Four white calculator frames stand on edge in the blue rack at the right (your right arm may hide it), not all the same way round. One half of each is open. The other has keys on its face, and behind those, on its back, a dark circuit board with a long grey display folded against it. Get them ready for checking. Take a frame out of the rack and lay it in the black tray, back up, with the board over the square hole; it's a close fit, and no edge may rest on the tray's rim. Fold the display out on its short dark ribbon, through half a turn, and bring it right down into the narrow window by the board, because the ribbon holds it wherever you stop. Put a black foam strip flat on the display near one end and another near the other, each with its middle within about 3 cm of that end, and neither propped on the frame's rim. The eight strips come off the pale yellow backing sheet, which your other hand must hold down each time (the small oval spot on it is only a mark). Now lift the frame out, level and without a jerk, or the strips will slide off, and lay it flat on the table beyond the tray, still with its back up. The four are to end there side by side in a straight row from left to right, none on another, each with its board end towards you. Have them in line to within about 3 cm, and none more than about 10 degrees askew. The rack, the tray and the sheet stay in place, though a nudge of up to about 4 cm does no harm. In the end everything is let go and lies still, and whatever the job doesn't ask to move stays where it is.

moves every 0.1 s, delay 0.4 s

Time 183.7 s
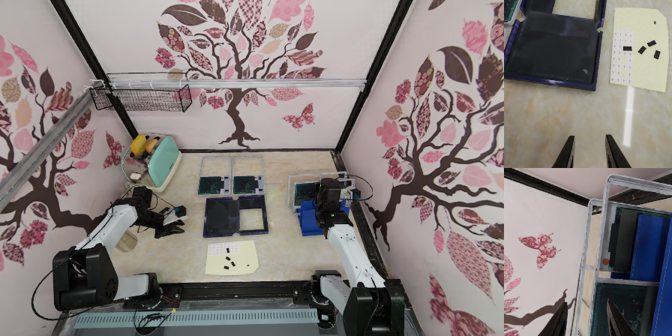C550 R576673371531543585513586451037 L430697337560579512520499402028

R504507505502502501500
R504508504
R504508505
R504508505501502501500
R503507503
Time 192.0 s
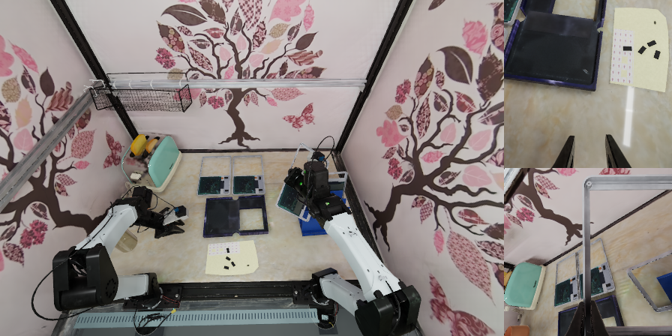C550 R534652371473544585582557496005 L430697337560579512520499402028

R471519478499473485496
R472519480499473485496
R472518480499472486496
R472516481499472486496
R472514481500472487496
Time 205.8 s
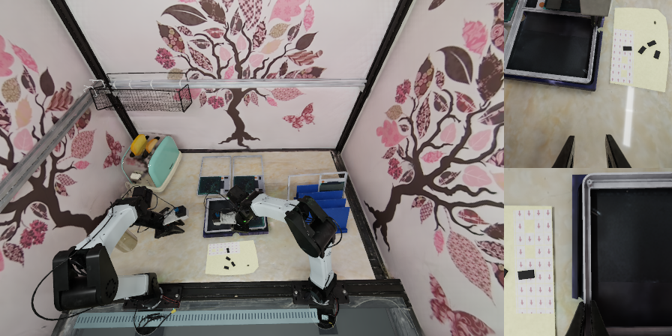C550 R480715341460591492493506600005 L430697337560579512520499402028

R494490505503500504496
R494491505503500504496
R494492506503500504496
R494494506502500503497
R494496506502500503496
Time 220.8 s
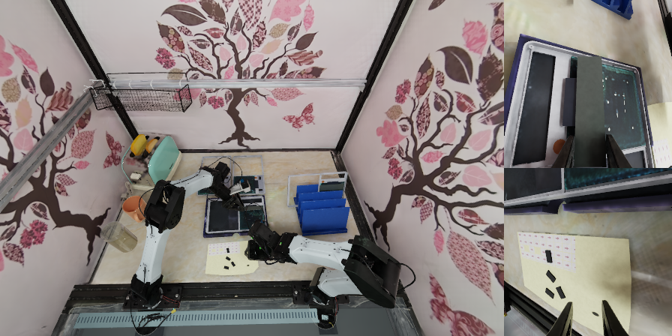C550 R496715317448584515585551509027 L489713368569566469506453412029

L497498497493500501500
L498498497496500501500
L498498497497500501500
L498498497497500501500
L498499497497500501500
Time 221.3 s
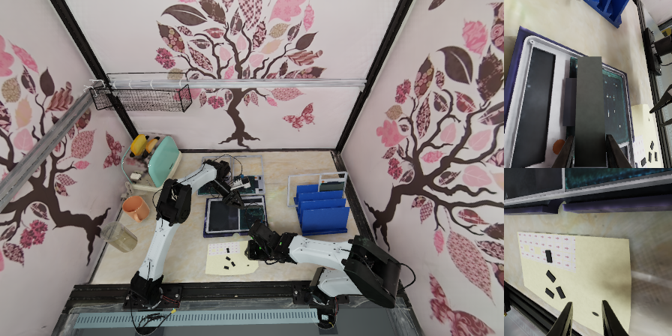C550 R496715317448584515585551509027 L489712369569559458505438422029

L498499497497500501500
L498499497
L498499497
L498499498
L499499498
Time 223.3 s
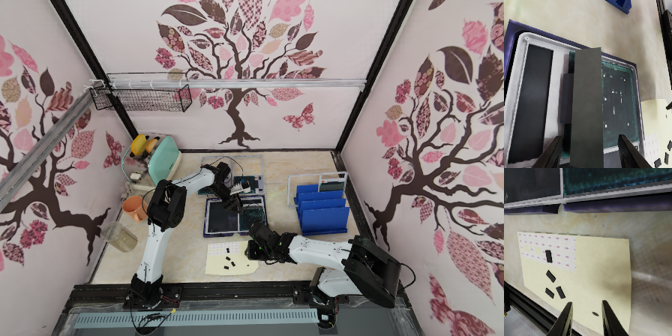C550 R496715317448584515585551509028 L489713366564571472507458409053

L520493524537498498500
L518487527533498497500
L515482528530498497500
L511477528523497497500
L507474526517498498500
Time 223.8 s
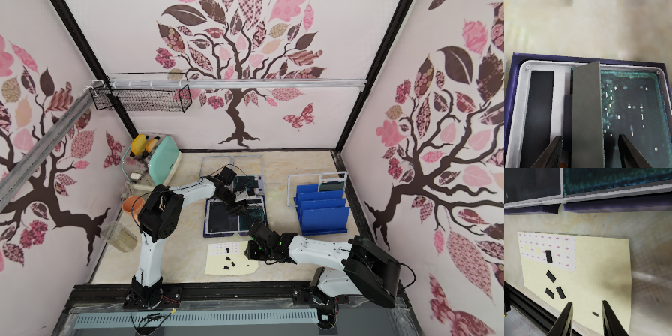C550 R496715317448584515585551509028 L495716367563578497505492400053

L504470525513499498500
L503466527511499497500
L504468529510500496500
L501475532508500497500
L501484533506500497500
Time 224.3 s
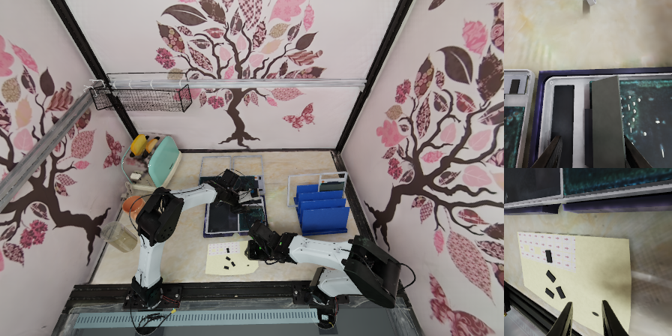C550 R496715317448584515585551509028 L497713373562578512506511401053

L501493532505500498500
L501498526504501498500
L502499522504501497500
L504500517504502497500
L505502514504502496500
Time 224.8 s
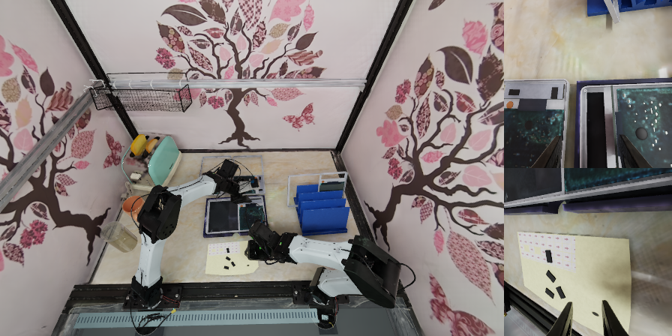C550 R496715317448584515585551509028 L497708383562577516507515401053

L506503511505502496500
L506503509505502496500
L507498509506502495500
L507498508506501495500
L507499507506501495500
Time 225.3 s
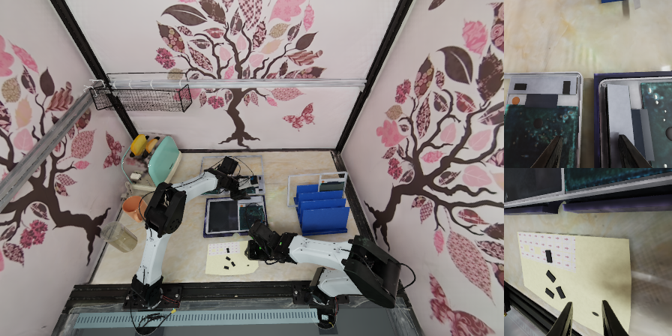C550 R496715317448584515585551509028 L496712387561578515507513401053

L506501505505501495500
L506503503505501495500
L506504502505501496500
L506502502504501496500
L505502502503501497500
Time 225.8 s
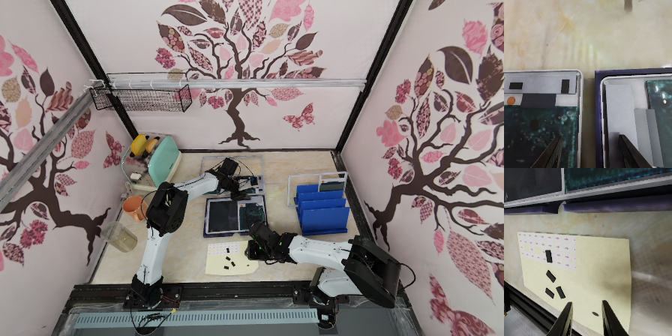C550 R496715317448584515585551509028 L496714388561578515507514401053

L503503502503500498500
L503503501503500498500
L504502501503500498500
L503502501503500498500
L501503501
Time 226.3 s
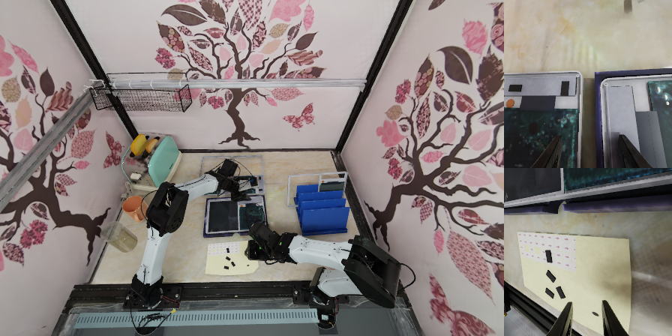C550 R496715317448584515585551509028 L497715388563576516506516401053

L499503501
L498503501
L498503501
L498503501
R500504500500500500491 L499497499501499502470
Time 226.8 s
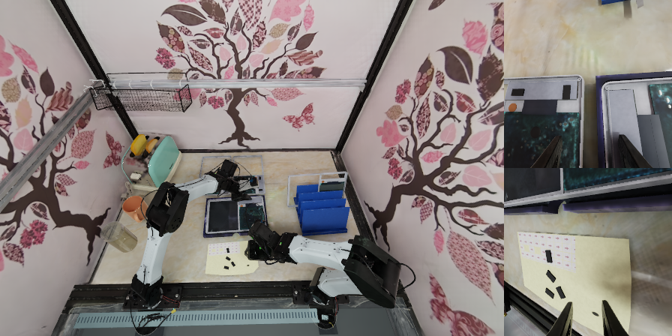C550 R496715317448584515585551509028 L498714389566574517506517402053

R500508500500500500491 L501492497501499502470
R500512500500500500494 L502486498501499501483
R500517500 L502479504503498501500
R499516501 L502469503503498501500
R498513501 L501460502503498500500
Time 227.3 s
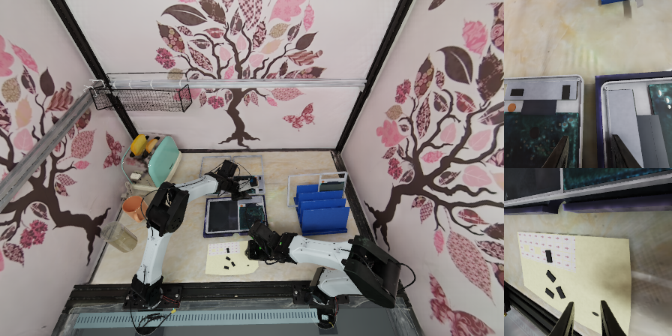C550 R496715317448584515585551509020 L498715387565574515505515401024

R497508502 L497460488502500499500
R497507502 L495461474502502498500
R498507501 L495464469503503497500
R499507501 L495471464502504497500
R500506500 L497476463502505496500
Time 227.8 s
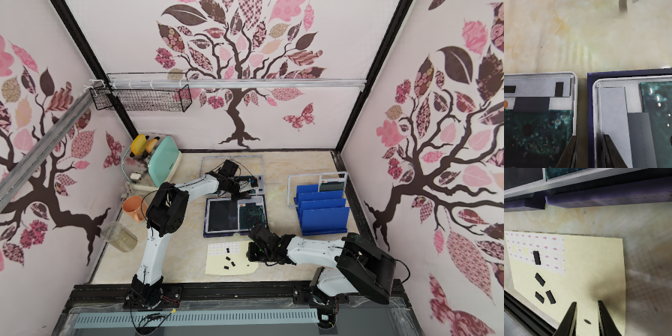C550 R496719317448584515586551509019 L496714386562577514506513401023

R500505500 L496478462502506495500
R501505500 L498476462503506494500
R501505500 L499473463504507493500
R501505500 L501473463504508492500
R500503500 L501474463504508492500
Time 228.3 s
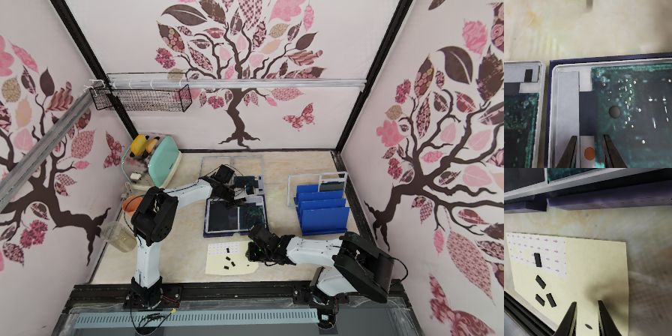C550 R496719317448584515585551509019 L490712370560580508503508400023

R500503500 L500476462503508492500
R500502500 L500477462503508492500
R500502500 L500478461503508492500
R500502500 L499479461503507493500
R500502500 L499480460502507493500
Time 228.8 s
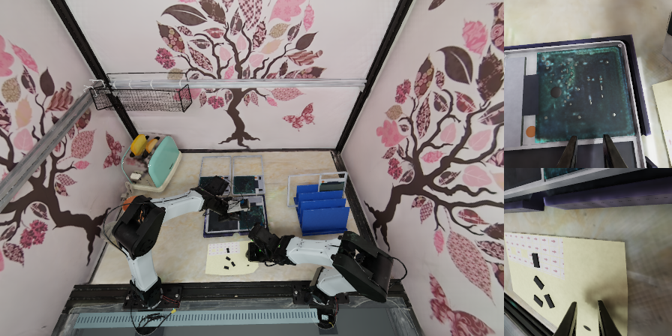C550 R496720317448584515585551509019 L484711351560580501497504400023

R500502500 L499480461502507493500
R500502500 L498482460501507493500
R500502500 L498483460500507493500
R500502500 L497484459500506493500
R500502500 L497485458499506493500
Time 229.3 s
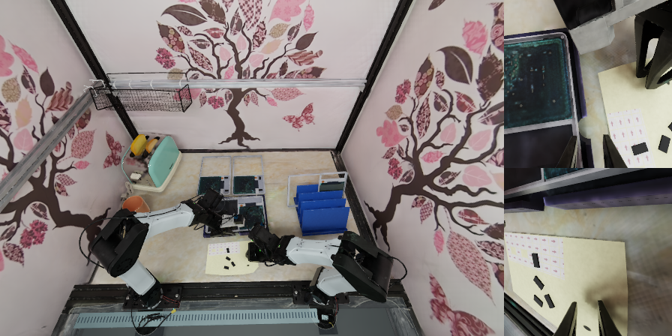C550 R496720317448584515585551509019 L480711335560580496491502400023

R500503500 L496486458498505494500
R500502500 L497489461497505494500
R500503500 L498492466497504495500
R500502500 L498494471497503495500
R500502500 L501493477498502495500
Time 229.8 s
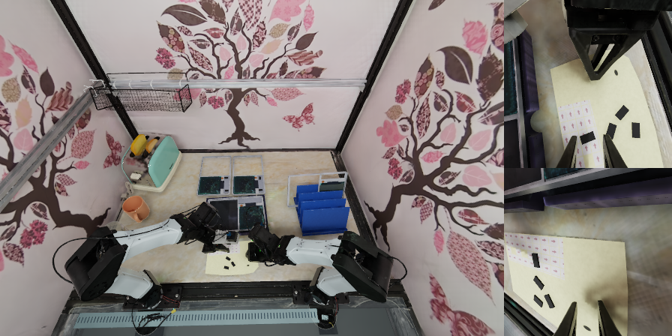C550 R496720317448584515585551509019 L475710319561579491483501401023

R500502500 L503495487499501495500
R500502500 L506497494500501494500
R500502500 L508498499501501494500
R500502500 L509498500501501494500
R500502500 L510498500501501494500
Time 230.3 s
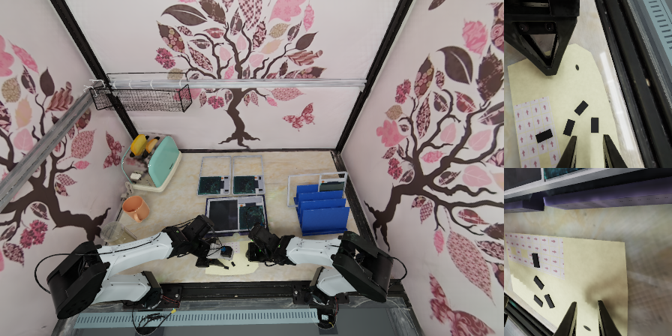C550 R496720317448584515585551509019 L472712307560579486480498402023

R500502500 L509498500501501494500
R500502500 L509499500501501494500
R500502500 L510496501501501494500
R500502500 L510493501501501494500
R500502500 L510490501501501494500
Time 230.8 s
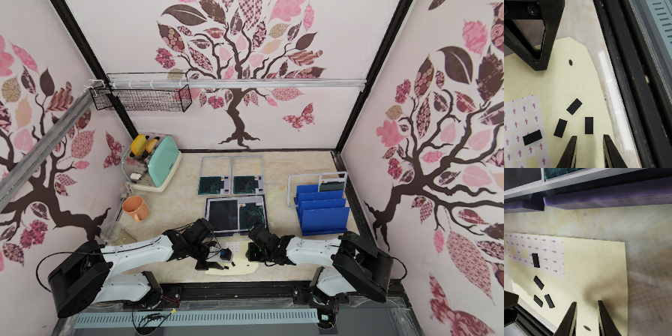C550 R496720317448584515585551509019 L471716306560579485480497402023

R500502500 L509490500501501494500
R500502500 L509490500501501494500
R500502500 L508491500501501494500
R500502500 L508491500501501495500
R500502500 L506492500501501496500
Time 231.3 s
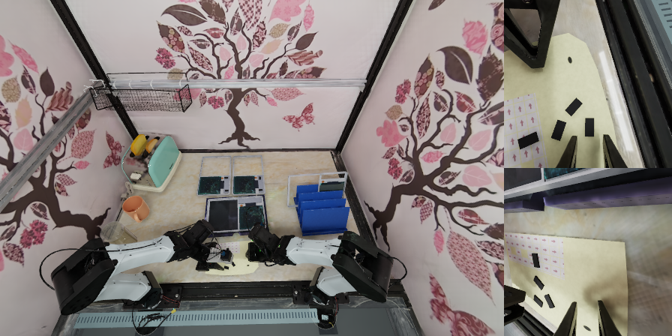C550 R496720317448584515585551509019 L471717307560579486480497402023

R500502500 L504494500
R500502500 L502496501
R500502500 L501498501
R500502500
R500502500
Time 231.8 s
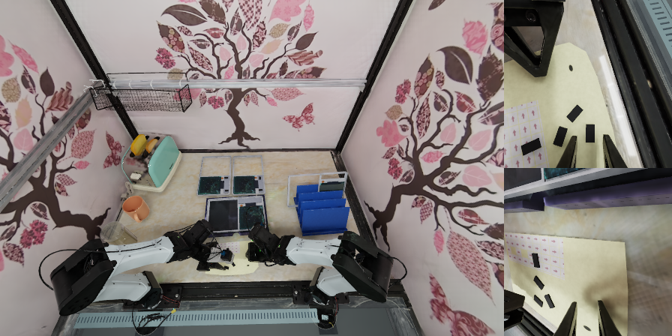C550 R496720317448584515585551509019 L473715306563576486479499402023

R500502500 L500504500
R500502500 L501509499
R500502500 L501512499
R500502500 L499512498
R500502500 L498512499
R500502500 L499512500
R500502500 L498513499
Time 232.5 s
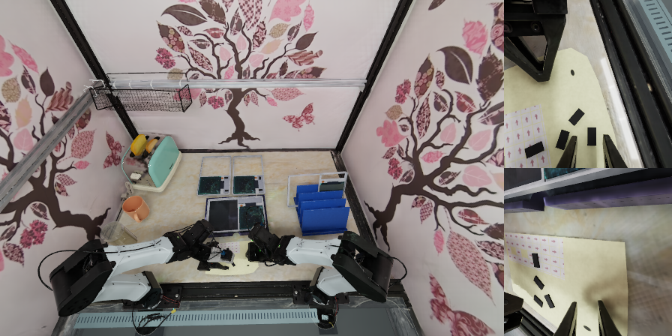C550 R496720317448584515585551509019 L474716306565575486479500402023

R500502500 L498513499
R500502500 L498511499
R500502500 L498510499
R500502500 L497510499
R500502500 L497509499
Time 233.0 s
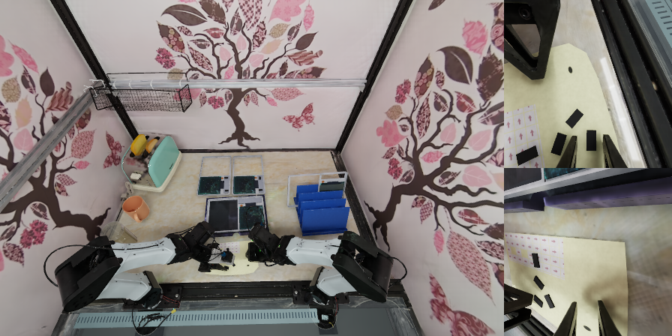C550 R496720317448584515585551509019 L474718306565575486479500402023

R500502500 L497508499
R500502500 L497507498
R500503500 L497507498
R500502500 L496507498
R500502500 L497506498
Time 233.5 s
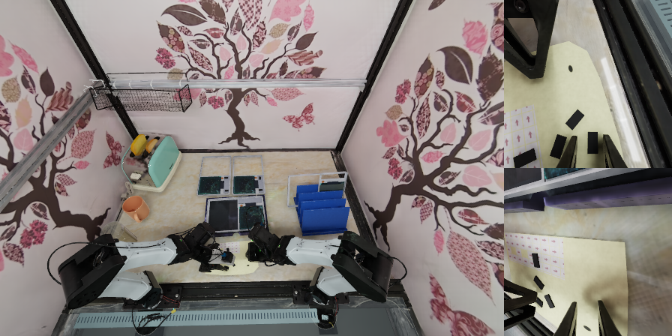C550 R496720317448584515585551509019 L475719307565575486479501402023

R500502500 L498504499
R500502500 L499502500
R500502500
R500502500
R500502500
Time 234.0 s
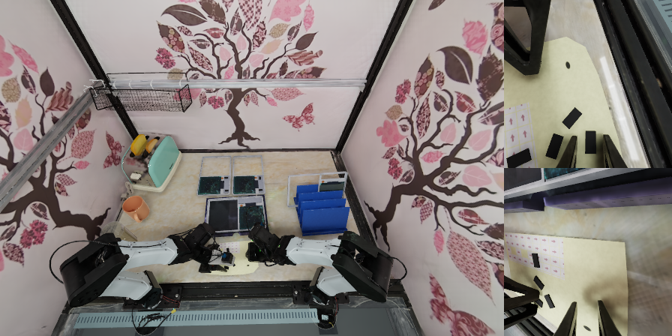C550 R496720317448584515585551509019 L474721306564575486479499402023

R500502500
R500502500
R500502500
R500502500
R500502500
R500502500
R500502500 L499501500500499501485
R500502500 L499501500500499500485
R500502500 L499501498499500501492
R500502500 L498501498
R500502500 L498496498
R500502500 L498492498
R500502500 L499482498
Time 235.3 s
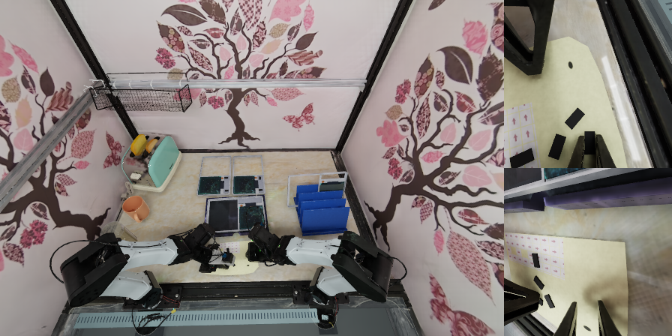C550 R496720317448584515585551509019 L474721307564576487480501402009

R500502500 L500473499
R500502500 L503465502
R500502500 L505461503
R500502500 L505464507
R500502500 L505468510501499499500
